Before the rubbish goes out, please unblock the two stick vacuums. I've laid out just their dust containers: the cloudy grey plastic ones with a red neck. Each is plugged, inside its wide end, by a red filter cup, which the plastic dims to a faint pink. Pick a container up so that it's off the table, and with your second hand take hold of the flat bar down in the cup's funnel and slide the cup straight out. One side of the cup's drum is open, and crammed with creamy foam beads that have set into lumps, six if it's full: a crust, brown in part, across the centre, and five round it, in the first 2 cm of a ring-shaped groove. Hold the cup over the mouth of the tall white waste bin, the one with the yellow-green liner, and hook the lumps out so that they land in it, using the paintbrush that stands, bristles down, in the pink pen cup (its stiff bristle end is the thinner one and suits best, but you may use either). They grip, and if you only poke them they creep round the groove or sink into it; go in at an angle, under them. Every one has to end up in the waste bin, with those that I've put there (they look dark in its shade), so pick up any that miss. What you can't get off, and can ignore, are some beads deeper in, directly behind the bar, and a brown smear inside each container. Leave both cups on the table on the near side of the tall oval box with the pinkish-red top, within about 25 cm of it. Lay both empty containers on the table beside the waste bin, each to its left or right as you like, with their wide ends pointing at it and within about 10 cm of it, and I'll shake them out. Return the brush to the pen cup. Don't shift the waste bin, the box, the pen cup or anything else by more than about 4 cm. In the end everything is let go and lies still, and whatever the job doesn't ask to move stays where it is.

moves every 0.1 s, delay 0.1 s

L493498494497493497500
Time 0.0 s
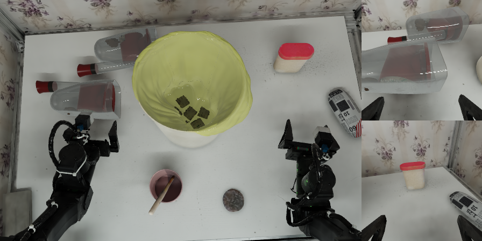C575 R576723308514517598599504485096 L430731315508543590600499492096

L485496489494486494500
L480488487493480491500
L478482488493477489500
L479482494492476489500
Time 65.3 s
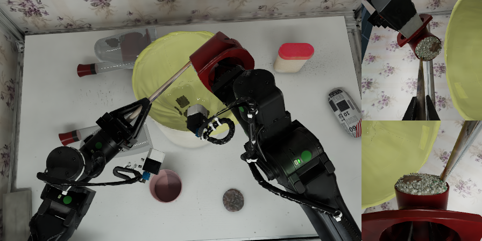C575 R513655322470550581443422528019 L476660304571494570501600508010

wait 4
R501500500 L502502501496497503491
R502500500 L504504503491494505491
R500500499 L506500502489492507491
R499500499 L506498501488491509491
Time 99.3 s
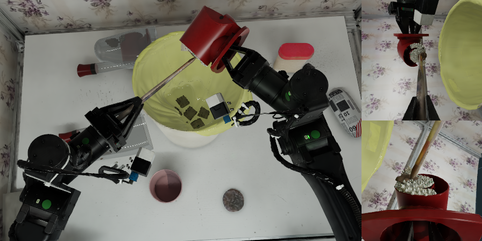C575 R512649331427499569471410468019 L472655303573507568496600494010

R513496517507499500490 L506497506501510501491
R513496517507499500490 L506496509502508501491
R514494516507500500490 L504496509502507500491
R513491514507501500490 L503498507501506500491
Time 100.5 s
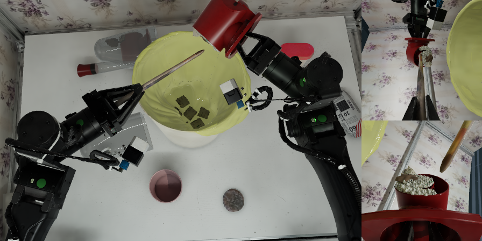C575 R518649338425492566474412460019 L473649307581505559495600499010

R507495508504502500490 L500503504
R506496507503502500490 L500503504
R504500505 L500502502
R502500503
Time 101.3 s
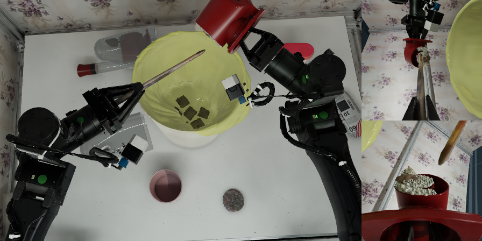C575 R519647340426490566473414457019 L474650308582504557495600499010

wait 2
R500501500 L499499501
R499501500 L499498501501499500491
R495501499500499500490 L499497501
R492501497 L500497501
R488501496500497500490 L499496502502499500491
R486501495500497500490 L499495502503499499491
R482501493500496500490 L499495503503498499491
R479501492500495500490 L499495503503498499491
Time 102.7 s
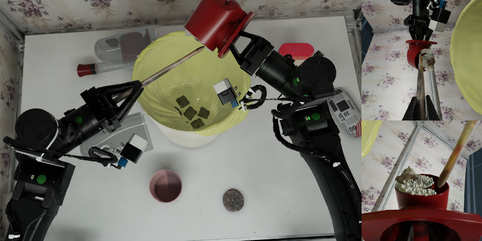C575 R513647337423489563475414455019 L473648308582502558496600503010

R476503489499495500490 L498499504501497500491
R477503489499495500490 L498499505501497500491
R481503491499496500490 L498500504500497500491
R484503492499496500490 L498501504500497500491
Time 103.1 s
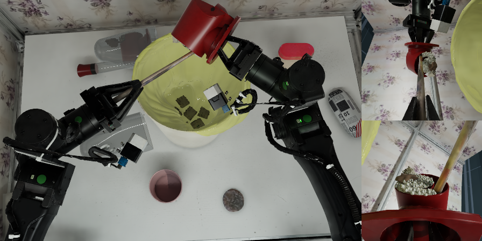C575 R507646334420489559477414454019 L473648308581501558496600504010

R488503494499497500490 L498503504498497500491
R490503495 L498505503498498500491
R493503496 L499506502497498501491
R494503497 L499508501496499501491
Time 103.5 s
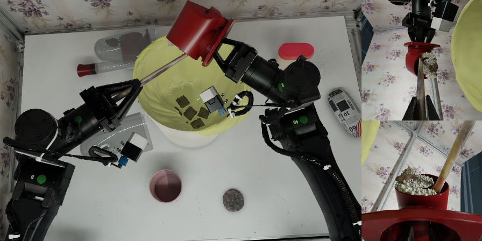C575 R505647333419489558478414453019 L473648309581501559496600504010

R495503497 L499509501495499501491
R496503498 L500510501495499501491
R497503498 L500511501494499501491
R497503498499499500490 L500512501494499501491
R498503499 L500513501493499502491
R499503499 L500514501493499502491
R499503499499500500490 L500515501492499502491
R500502499 L500515501492499502491
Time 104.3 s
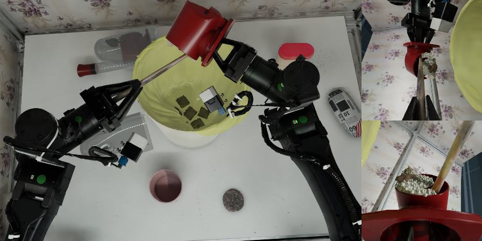C575 R505647333419490558478414454019 L473648309581502559495600503010

R501502500 L500516501492499502491
R502502500 L500517501492499502491
R503502500 L500518501491499502491
R503501500499501500490 L499518501491499502491
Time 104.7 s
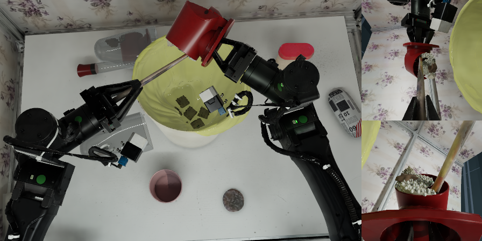C575 R505647334419490558478414454019 L473648309581503559495600502010

R504501501 L499519501491499502491
R505501501 L499520500490499502491
R507500502 L500520500490499502491
R510499503500502500490 L500520500490499503491
R513499505500503500490 L500521500490500503491
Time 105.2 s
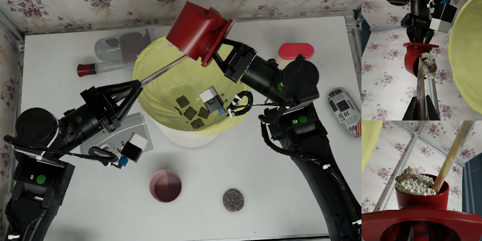C575 R505648334419491558478414455019 L473649309581503559495600501010

R516498505500504500490 L500521499490500503491
R521497507501505500490 L501520499490500502491
R521497507501505500490 L501515498493501502491
R519502509496509500490 L499513498496501504491
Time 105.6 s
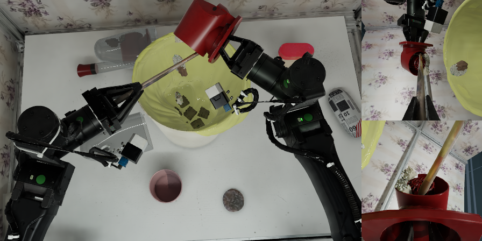C575 R509648336421491561476413456019 L473651308581508558494600496010

R517507511490514499490 L497513498499501507491
R513510508486517498490 L496511498502500509491
R511509505484518498490 L496508497505501510491
R510507498485519496490 L498506497506501510491
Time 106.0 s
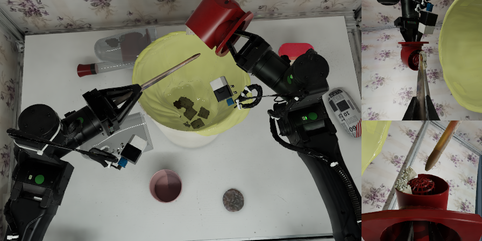C575 R514652341429498571470411467019 L472654308580512559488599497010

R508505492485518496490 L499505497507501511491
R511502487487518495490 L501505496507500511491
R513500486488516494490 L503505496506500510491
R513500486490514495490 L504506496504500508491
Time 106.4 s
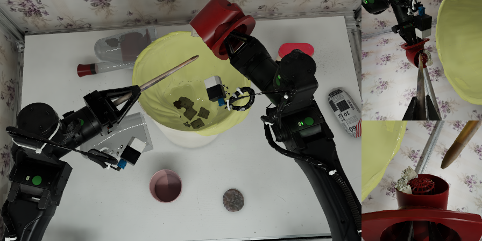C575 R516656342443512581461409486019 L471654308579515559479598505010

R511499485492511495490 L506505494504500507491
R509498483494509496490 L508504493503501506491
R508495482495508496490 L509503492503501506491
R507491482496507496490 L509502492503501506491
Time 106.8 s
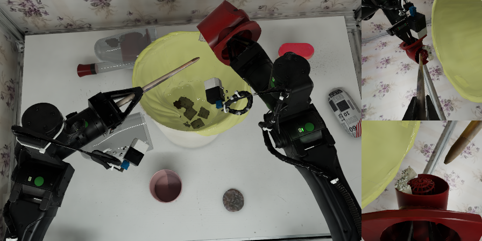C575 R518659340454523585455411500019 L472656308578517560472596509010

R506488482497506497490 L508501492503501505491
R504487484499504498490 L505500493502500503491
R503488486 L503500495
R502488488 L502500495
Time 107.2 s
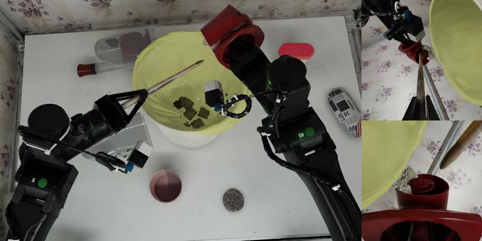C575 R520660338460528587452413506019 L474656307578519560469594512010

R501488489 L502500495
R500486489 L502500494
R500486489 L502500494
R499486490 L501500494
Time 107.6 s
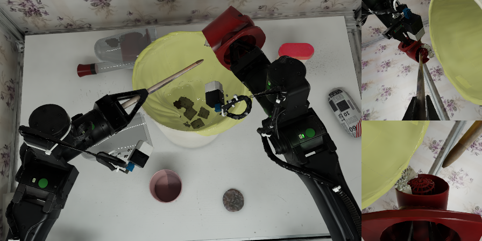C575 R520660337461529587451413507019 L475656307578519560468594512010

R499489493 L500499496
R499496497 L499500498
R499502500
R499505502
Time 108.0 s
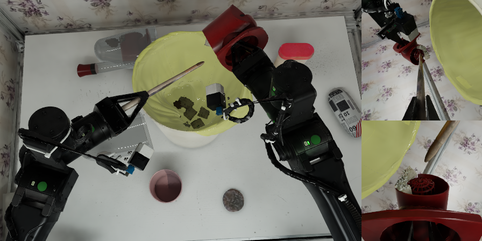C575 R520655335460526588452412504019 L475656306578519560468594512010

R499505502
R499504502
R499504502
R499504502
R499504502
R499504502
R500504502
R500504502
R499504501 L501500499500501500491
R498504501 L502500498
R494504500499498500490 L502499499
R489504498 L502498499501502500491
R486504496499497500490 L502497499
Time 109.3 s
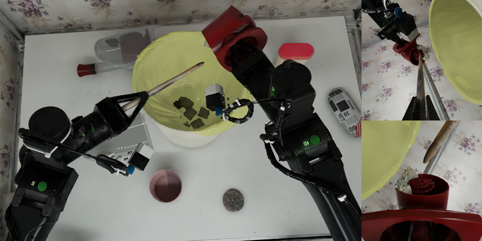C575 R520656335460527587452412504019 L475656306578519560468594512010

R484503495500496500490 L502497500
R486502495500496500490 L502496500502501499491
R487502496500497500490 L502495500
R486502495500497500490 L501495501
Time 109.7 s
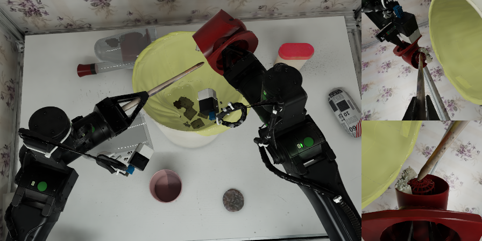C575 R515656333456527586452413503019 L475656306578519560467594512010

R484502494500496500490 L501494501
R483503493500496500490 L500495502502500499491
R482503493500496500490 L500496502
R482503493500496500490 L500497502501499499491
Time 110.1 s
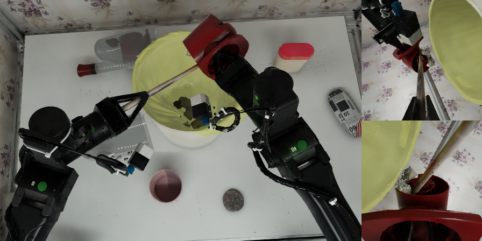C575 R510656330453527584451413501019 L475656306578519560467594512010

R483503493500496500490 L500497502
R487503494500497500490 L500498503
R489503496500497500490 L499499503500498500491
R493503498 L499500503
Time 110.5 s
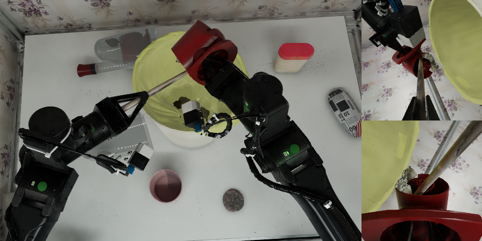C575 R504656327449527582451413498019 L475656306578519560467594512010

R496502499 L499502502499498501491
R498503500 L499503502
R499503501 L498504502498499501491
R500503501 L498505501497499501491
R500503501 L498506501497498501491
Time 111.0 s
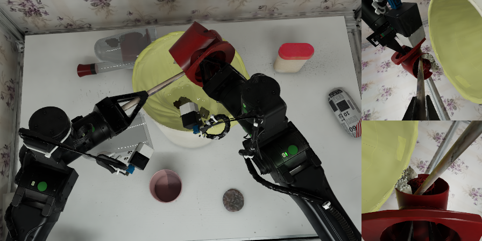C575 R504656327448527581451413498019 L474656306577520560467594512010

R501502502 L499506501497498501491
R502502502500500500490 L498506502497498501491
R502502502 L497507502496498502491
R503502503 L497508502496498502491
R504502503500501500490 L497509502496498502491
R504501503 L497509502495497502491
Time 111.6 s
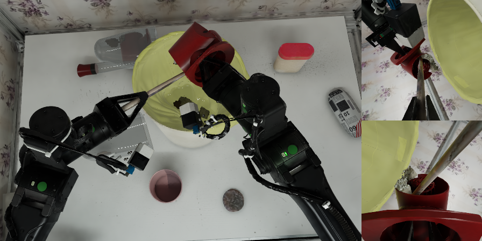C575 R503656327448527581451413498019 L474657306577521560467594511010

R504501503 L497510502495497502491
R505500504 L497510502495497502491
R506499504 L496510502495497502491
R508499504501502500490 L496510502495497502491
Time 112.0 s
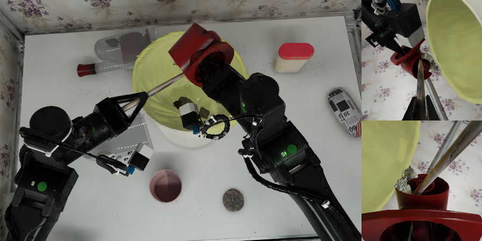C575 R503657327448528581451413499019 L474657306577521560466594510010

R510498505 L496511502495497502491
R511497506501503501490 L496511502495497502491
R513497507501503501490 L496511502495497502491
R514497508501504501490 L496511502495497502491
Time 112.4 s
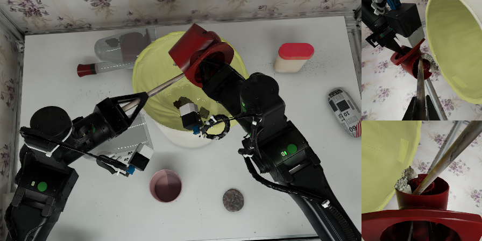C575 R503658327448529580451413499019 L474657306577522560466594510010

R517497509502505501490 L497511501495497502491
R521496511502506501490 L497512501494497502491
R524496513502507501490 L497511501494498502491
R526496514502508501490 L497511501495498502491
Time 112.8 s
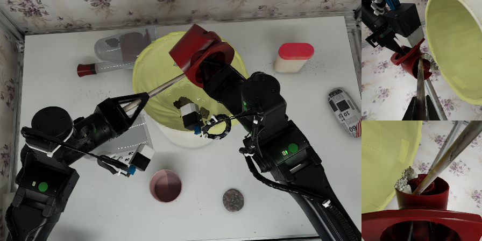C575 R504658327447529580451413499019 L475658306576522560466593509010

R529494515503509501490 L497510501495498502491
R532493516503510500490 L497509501496499501491
R535492517504511500490 L498507501496499501491
R537491519504512500490 L498507501497499501491
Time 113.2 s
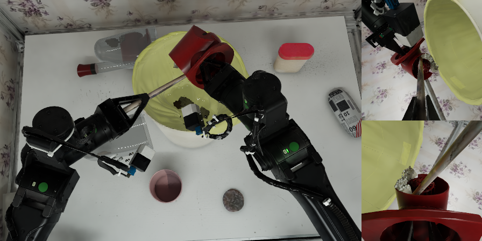C575 R504659327445531578451413500019 L475658305576524560465593508010

R538490519505513500490 L498506501
R538489519505514500490 L498506501
R538488519506514500490 L498505501
R538488519506514500490 L498505501
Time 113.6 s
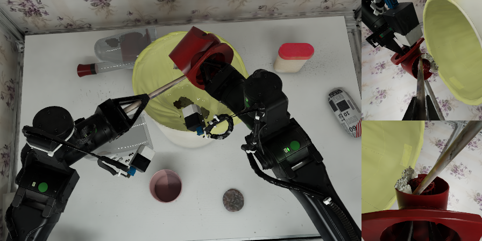C575 R504660327444531577452412501019 L475659305576524560465593507010

R538488519506514500490 L498505501
R538488519506514499490 L498504501
R536488519506514499490 L498504501
R536488518506515499490 L498504502
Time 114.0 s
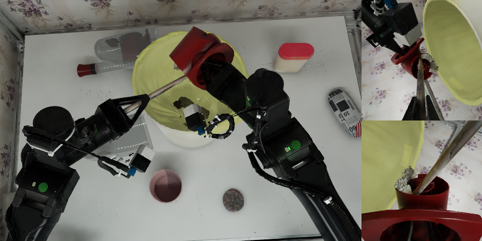C575 R507660329447531579452412502019 L474661305575527560464593504010

R524488512506511500490 L500499502
R497493497 L507488500506504497491
R484498490500495500490 L510484499507505496491
R485501490499494500490 L510484499507505496491
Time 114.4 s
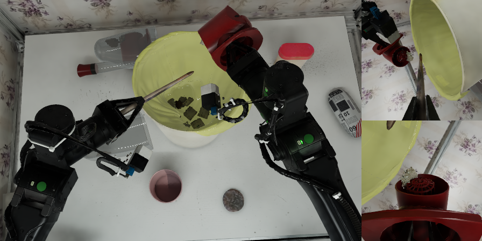C575 R517657335460526588451413504019 L471665306571533562461592497010

R491502492498495500490 L509484499507505496491
R496502495498497500490 L507486500506504497491
R497502496498497500490 L505489500505503497491
R498503497 L503493500503502498491
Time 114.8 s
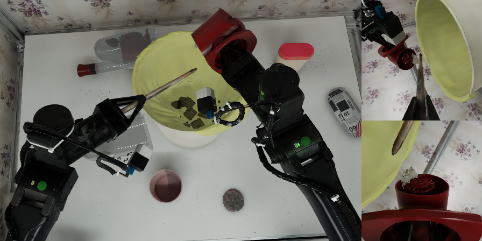C575 R515656334457526587452413502019 L472662306574529561463593501010

R499503498 L501496500
R500502499
hold
hold
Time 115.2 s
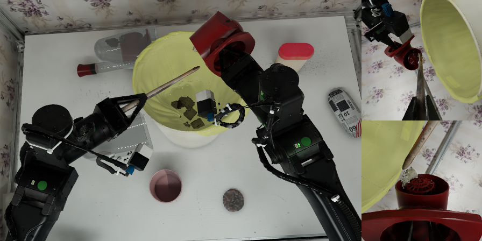C575 R514657333455528585451413503019 L473660306575526561464593505010

hold
R501498501
R501498501
R501498501
R501498501
R501498501
hold
R501499500499502500490 L500501499494497495491
R502500500498504500490 L500501499489495490491
R504500501497506500490 L499500499485493486491
